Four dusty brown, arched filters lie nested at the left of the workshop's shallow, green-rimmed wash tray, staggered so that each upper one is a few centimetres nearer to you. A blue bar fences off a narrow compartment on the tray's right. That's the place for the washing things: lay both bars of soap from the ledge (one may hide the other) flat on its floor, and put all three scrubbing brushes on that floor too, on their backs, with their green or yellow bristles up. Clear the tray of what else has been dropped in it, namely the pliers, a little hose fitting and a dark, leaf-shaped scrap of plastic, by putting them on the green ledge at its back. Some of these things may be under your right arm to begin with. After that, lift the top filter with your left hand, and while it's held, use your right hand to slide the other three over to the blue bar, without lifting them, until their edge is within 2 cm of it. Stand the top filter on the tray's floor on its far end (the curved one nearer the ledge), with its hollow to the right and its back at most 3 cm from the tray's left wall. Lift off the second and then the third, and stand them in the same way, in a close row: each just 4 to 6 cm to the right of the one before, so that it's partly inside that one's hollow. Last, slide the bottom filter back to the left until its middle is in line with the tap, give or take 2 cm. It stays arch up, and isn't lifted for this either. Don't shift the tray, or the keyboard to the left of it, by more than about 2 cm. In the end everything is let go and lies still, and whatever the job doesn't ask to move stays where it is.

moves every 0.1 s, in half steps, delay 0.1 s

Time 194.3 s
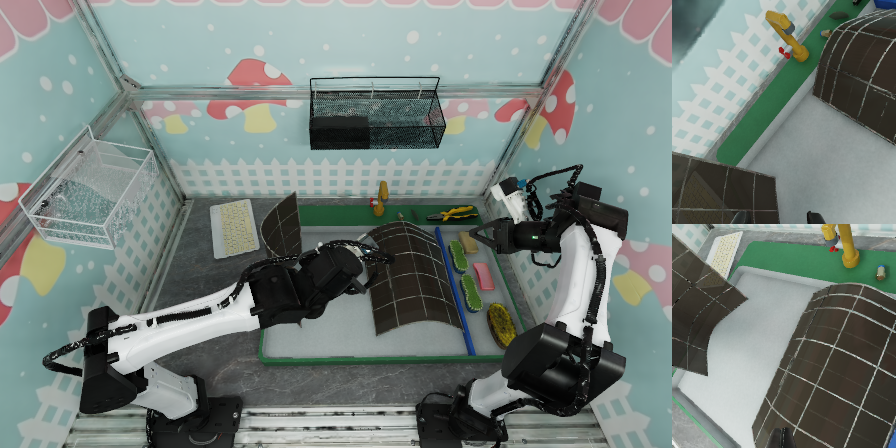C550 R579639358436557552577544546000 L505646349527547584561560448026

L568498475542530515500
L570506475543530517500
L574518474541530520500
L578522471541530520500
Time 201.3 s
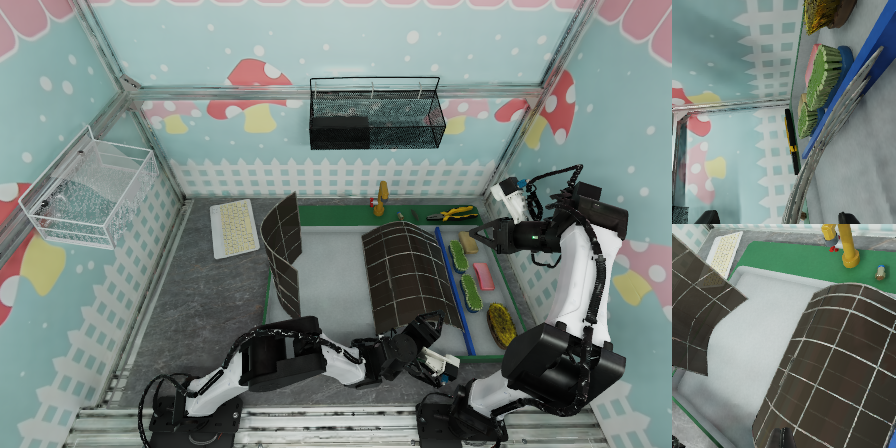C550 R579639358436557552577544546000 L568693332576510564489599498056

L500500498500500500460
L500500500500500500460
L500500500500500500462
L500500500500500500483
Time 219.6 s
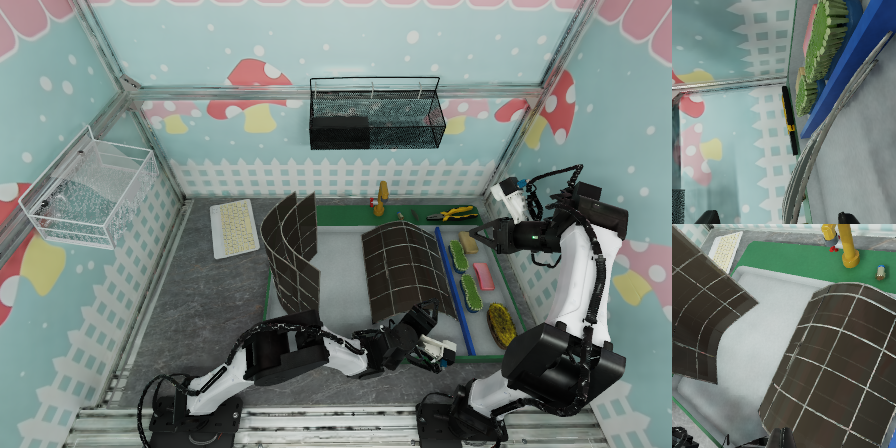C550 R579639358436557552577544546000 L566694341570511571487599499055

hold
L498500500500500500460
L498500500500500500460
L498500500500500500462
L498500500500500500483
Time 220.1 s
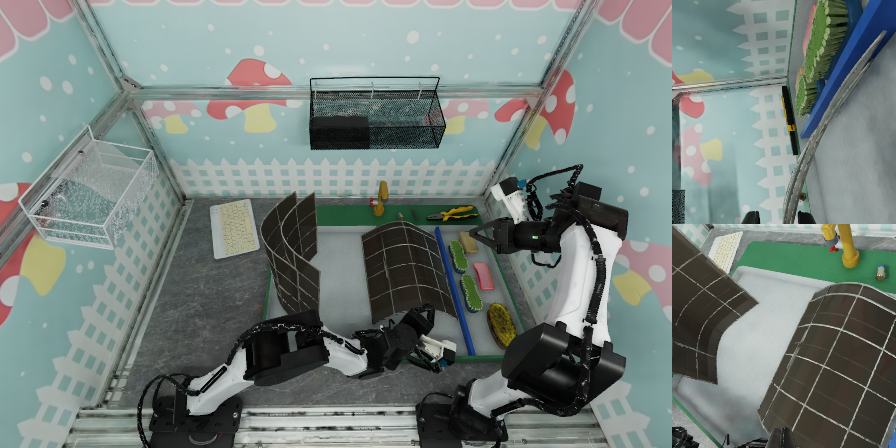C550 R579639358436557552577544546000 L566694341570511571486599499011

L498500500500500500495
hold
hold
hold
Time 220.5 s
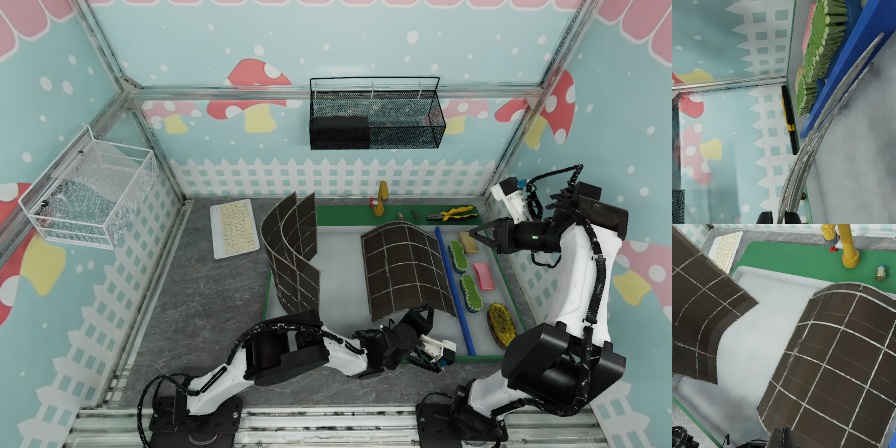C550 R579639358436557552577544546000 L566694341570511571486599499004

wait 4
L502496500
L502496500
L498452500498498498496
L496406501497498497496
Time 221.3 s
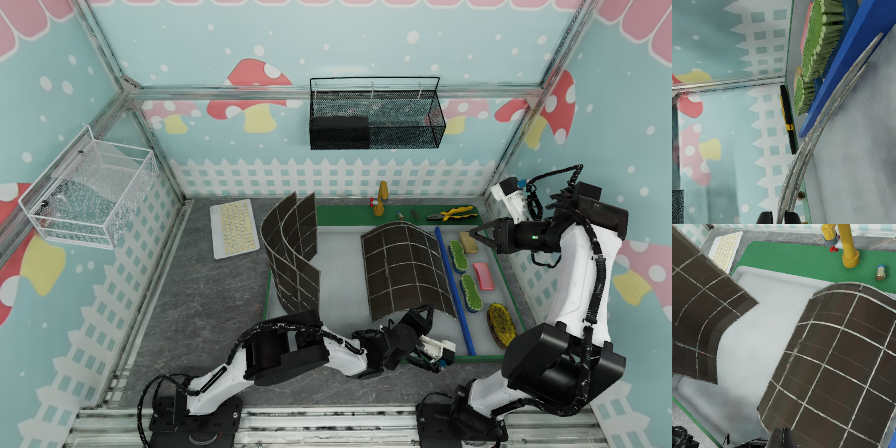C550 R579639358436557552577544546000 L566695341570511571485599498004

L479372507489490486496
L466338512482482473497
L450338517476472464497
L439362521470468466497
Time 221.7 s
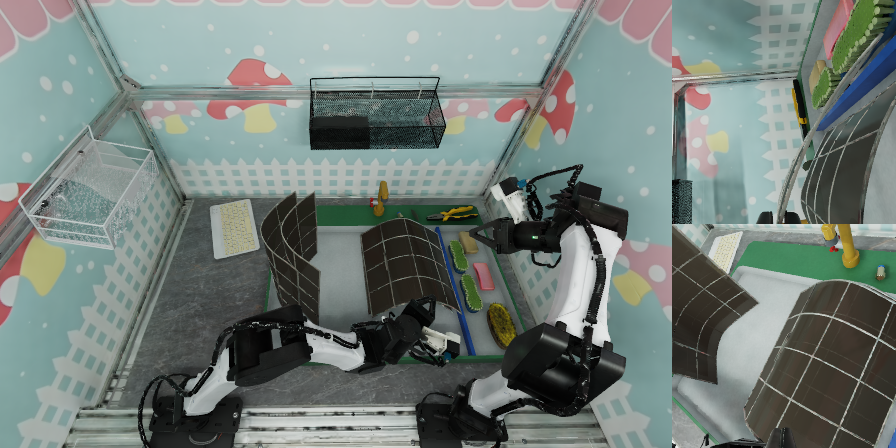C550 R579639358436557552577544546000 L563677342567511574493599492004

L433388523467464468497
L432396525465464469497
L430392525466462464497
L430382527465462463497
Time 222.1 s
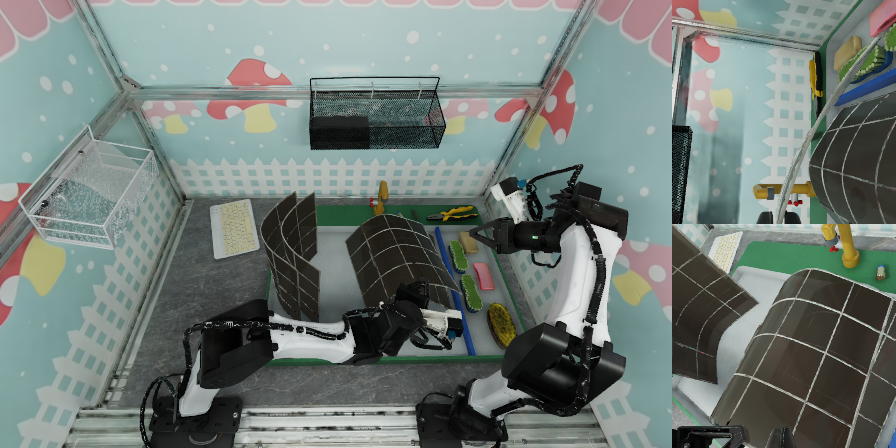C550 R579639358436557552577544546000 L555665345557515581506597478004

L426382526467462460497
L424388525467462460497
L420400526467462462497
L417410524466462464497
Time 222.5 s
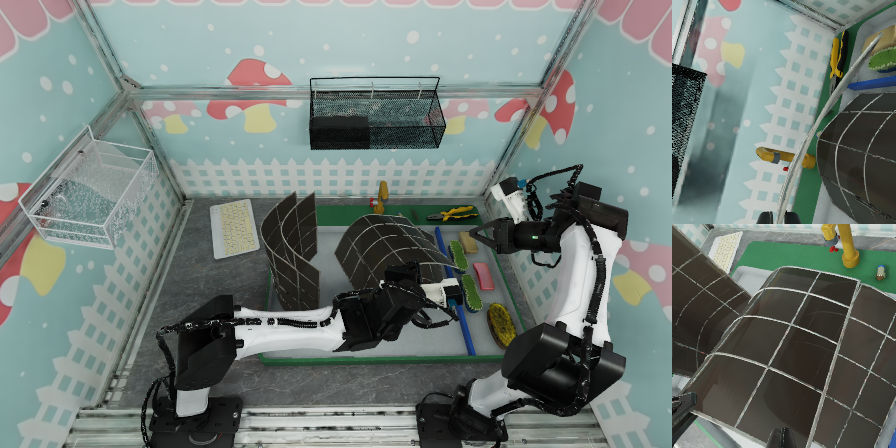C550 R579639358436557552577544546000 L547651349546519587528590466004

L415418525466462464497
L411422523466462464497
L409426524466462464497
L407432522466462466497
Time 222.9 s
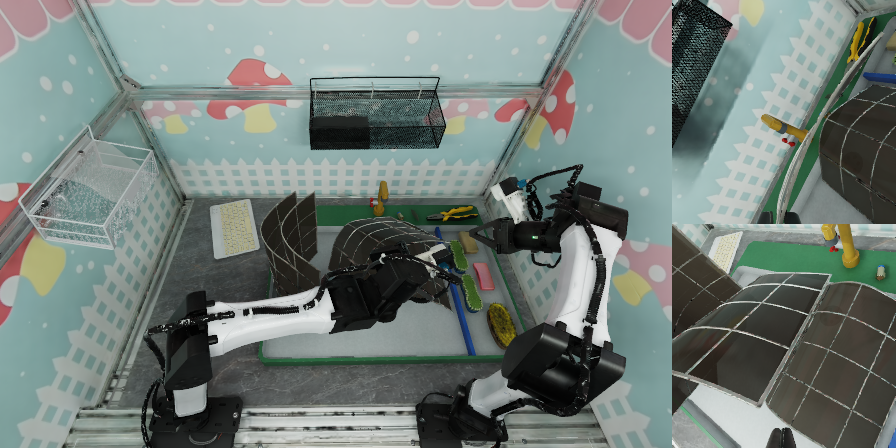C550 R579639358436557552577544546000 L538641354535527590548577458004

L406438520468462466497
L404446519468464466497
L406458518466464466497
L408466518466466466497
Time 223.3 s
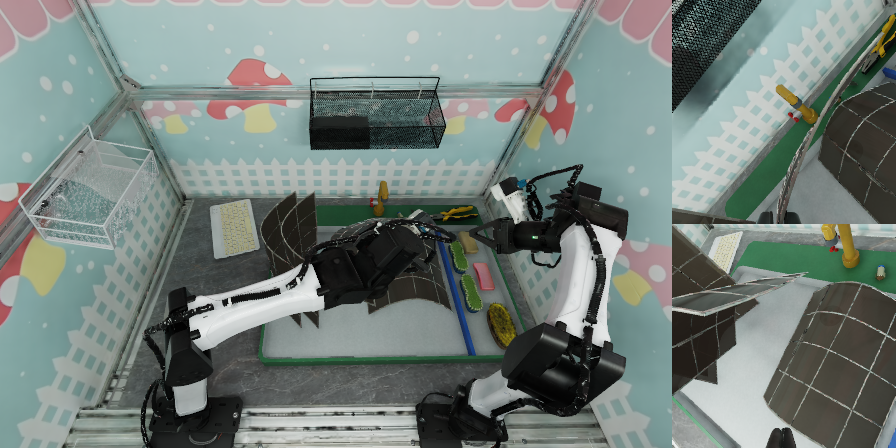C550 R579639358436557552577544546000 L527633359524536590568560458004

L412476517466466466497
L417492514465468469497
L421508513463468469497
L425520514463468469497
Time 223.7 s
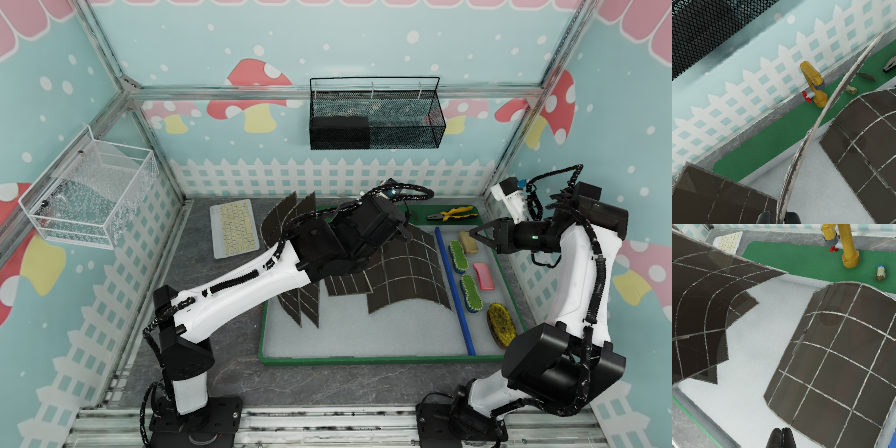C550 R579639358436557552577544546000 L513628365515547587586538465004

L428534518463470469497
L432542517463470469497
L432544515465470469497
L433544512464470467497
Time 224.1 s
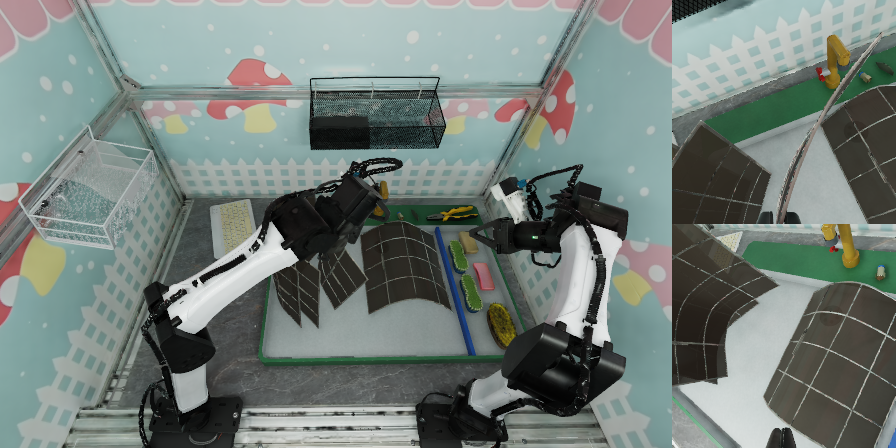C550 R579639358436557552577544546000 L504633370509558581594521474004

L434544506469474470497
L438530499476480473497
L447514493482484475497
L469492488491492479497
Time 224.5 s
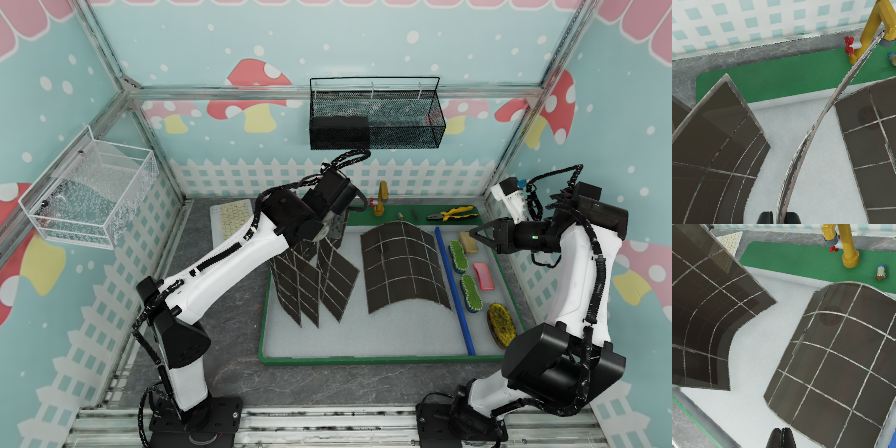C550 R579639358436557552577544546000 L494643374505570571599507486004

L477486489499496484497
L477488487502498489497
L473490488503500493497
L474484491503498493497
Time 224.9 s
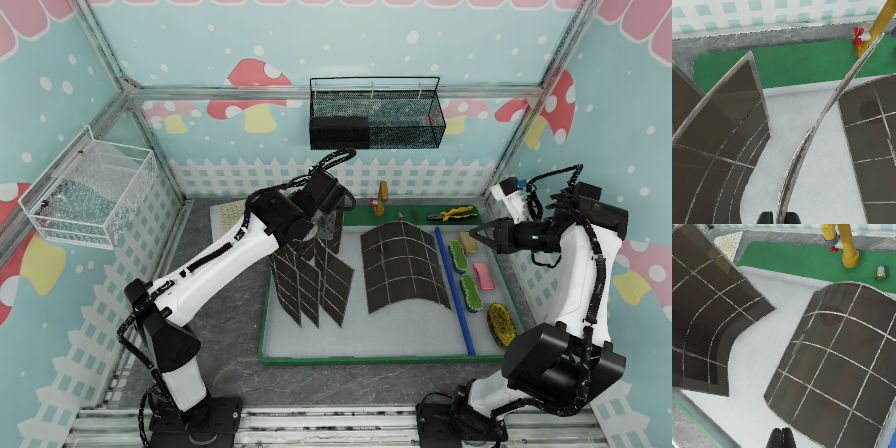C550 R579639358436557552577544546000 L489646374506573568599502489004

L476480493505500493497
L478480494505500495497
L478484493505502495497
L478484493505502497497
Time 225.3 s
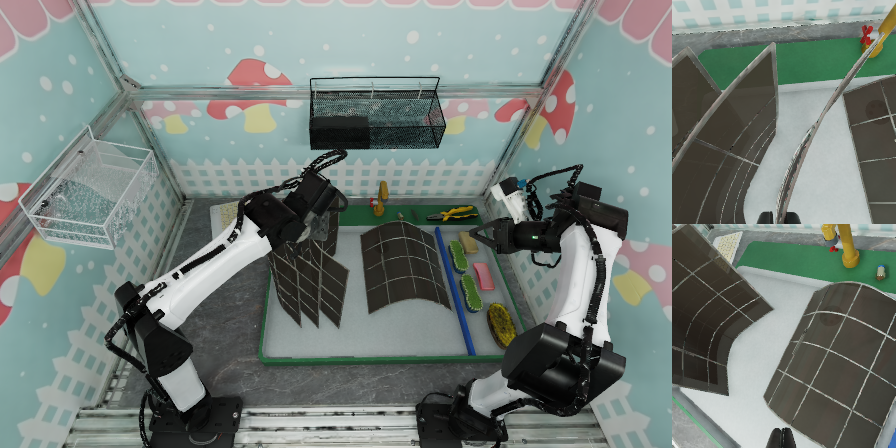C550 R579639358436557552577544546000 L487647374507573568600500490004

L484480491
L488478490
L492478492
L492478492
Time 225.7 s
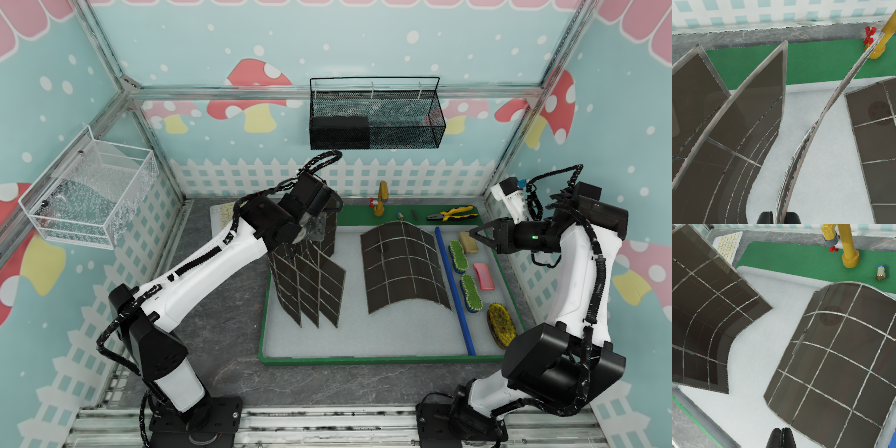C550 R579639358436557552577544546000 L486648374507572569600500490004

L492476492
L492476492
L492478492
L492484493
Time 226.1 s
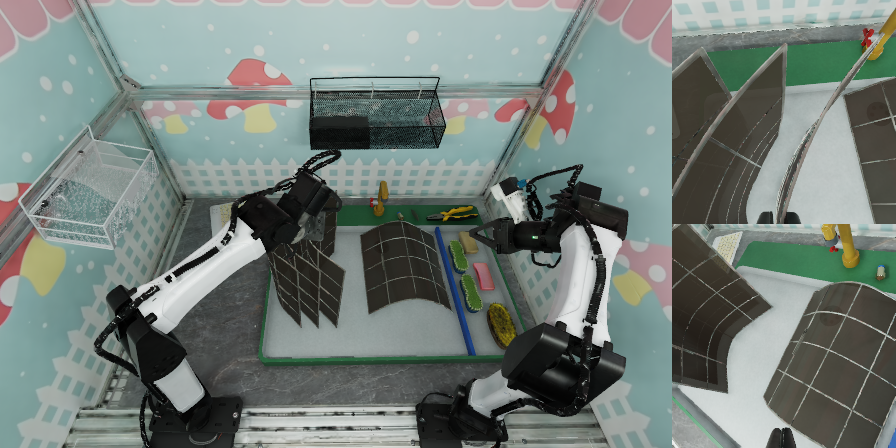C550 R579639358436557552577544546000 L485646374508571570599499490004

L495494497
L498502498
L500506500
L500506500
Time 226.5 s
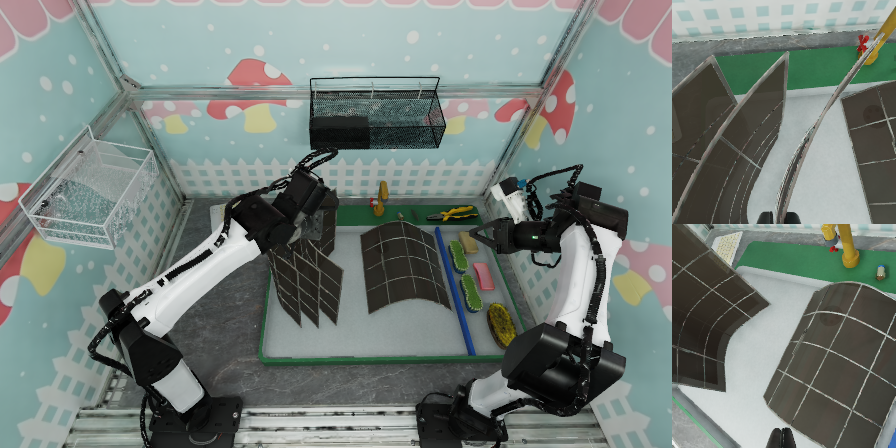C550 R579639358436557552577544546000 L485644373509570571599499489004

L500504500
L500504500
hold
hold
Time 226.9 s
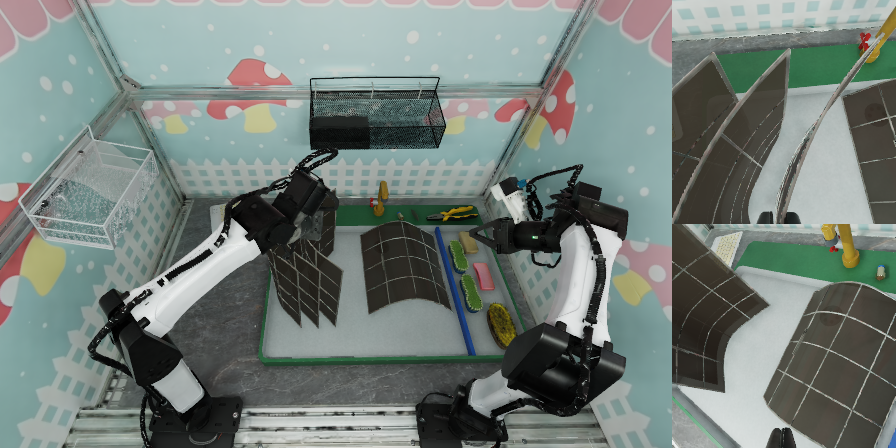C550 R579639358436557552577544546000 L484645373508571570599499489004

hold
L502508502498498498497
L503514503
L501520506
L501526506496498499497
L503524505
L505516505
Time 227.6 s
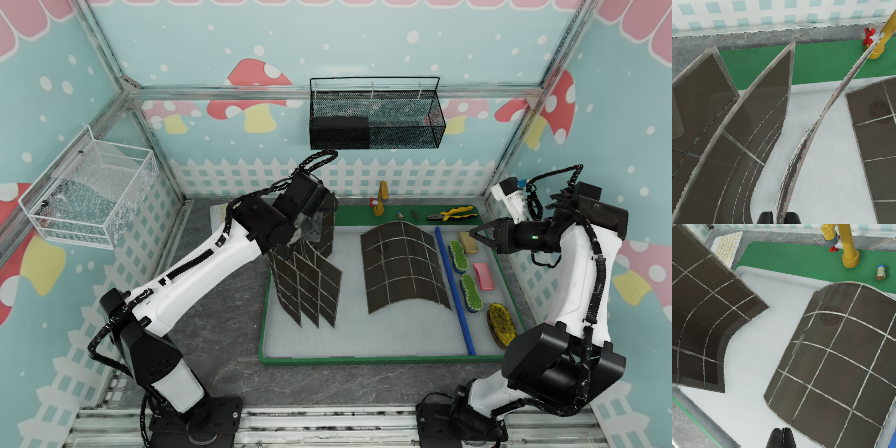C550 R579639358436557552577544546000 L484647373507572569599500490004

L507512505
L507512505
L505510505
L505510505
L505510505
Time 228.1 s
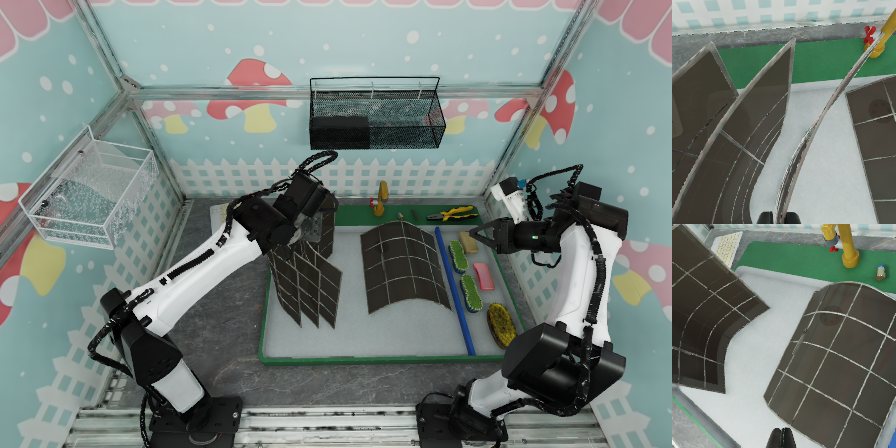C550 R579639358436557552577544546000 L484647373508572569599499489004

L505508503
L503506503
L502504502
L502504502
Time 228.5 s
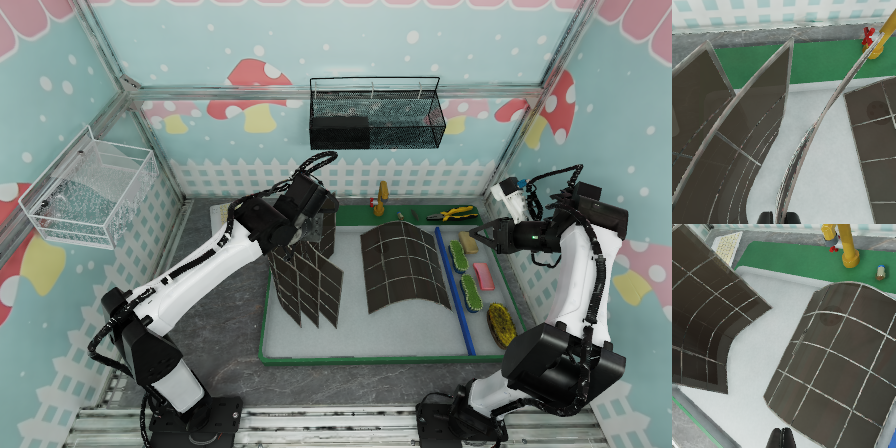C550 R579639358436557552577544546000 L485648374508572569599498490004

hold
hold
hold
hold
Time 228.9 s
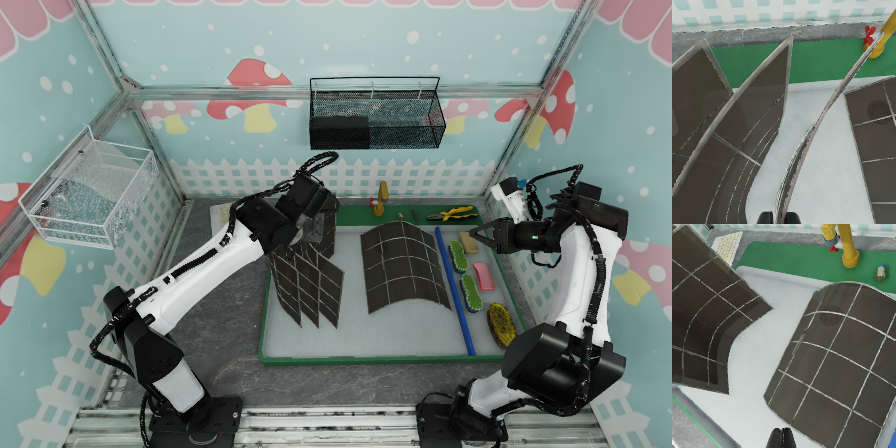C550 R579639358436557552577544546000 L485648374508572569599498490004

hold
L500498498500500500523
L498498498500498500523
L498498500500500500516
L500498498
hold
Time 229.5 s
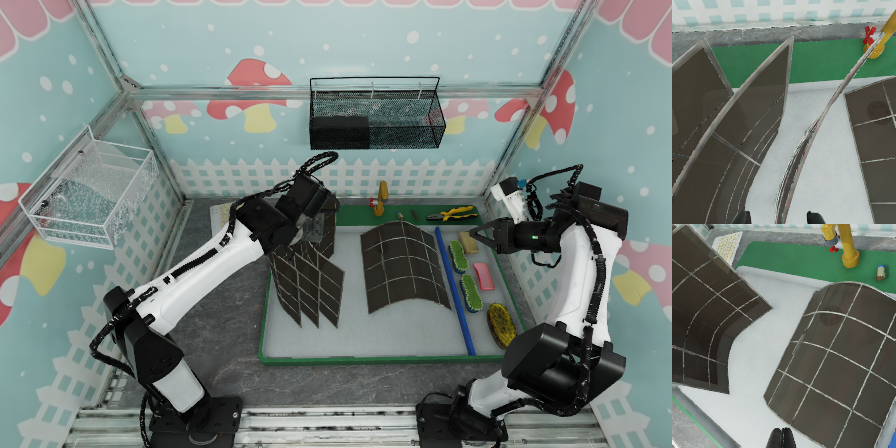C550 R579639358436557552577544546000 L485648374508572569600498490025

hold
R505528511503494493500 L499482496
R507556523505486487500 L498466492
R511582532506482480500 L497450488
R513568530504484483500 L497462488
R514570534507482478500 L495468485
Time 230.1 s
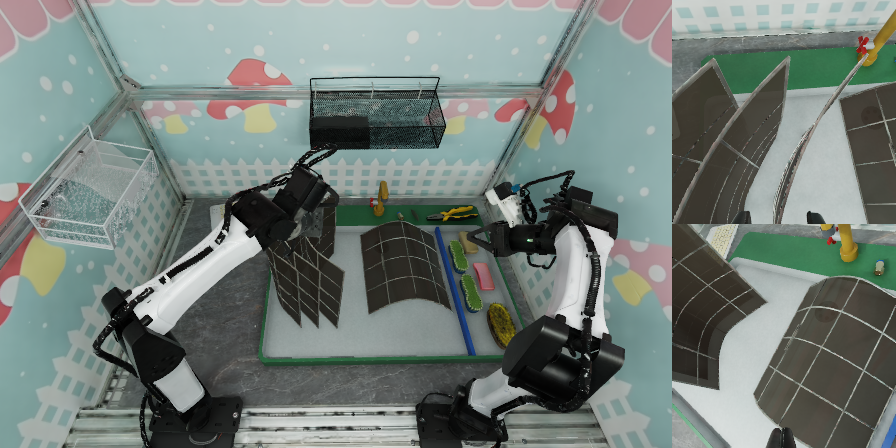C550 R580646361436559549576542549000 L485642374509571570599496490025

R516572535511480475500 L494472483495498505500
R514588538511478473500 L496464480495498505500
R513572530507482478500 L496472482
R515572532507482476500 L484482463499500506500
